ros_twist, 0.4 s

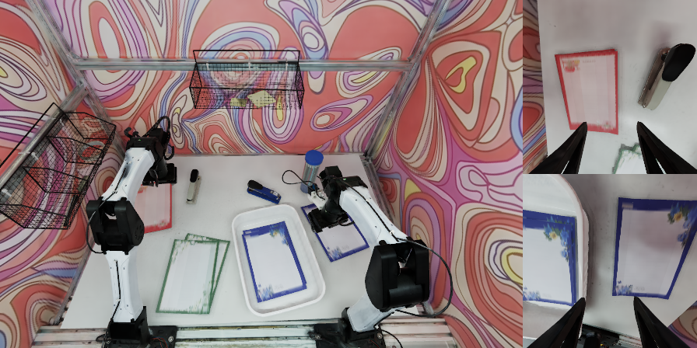R 304 -255 118, 8 7 -99, 37 -93 -4, 66. L 482 317 131, 19 18 -96, 18 -97 -14, 66. Camera -99 -41 883, 64 -1 -77, -1 -100 0

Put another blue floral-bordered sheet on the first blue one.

right_twist: {linear: {x: -0.117, y: 0.233, z: 0.007}, angular: {x: -0.20, y: -0.07, z: -0.05}}
right_gripper: {position: 0.067}
left_twist: {linear: {x: 0.000, y: 0.000, z: 0.000}, angular: {x: 0.00, y: 0.00, z: 0.00}}
left_gripper: {position: 0.067}
